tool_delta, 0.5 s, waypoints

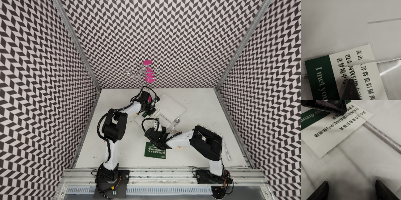R 42 846 413, -1 57 82, 100 -7 6, 65. L 13 824 554, 50 82 30, 57 -5 -82, 0. Camera 881, -1 78 63, 100 1 0

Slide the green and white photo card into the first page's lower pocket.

R485495498504494495501 L475507424502527503500
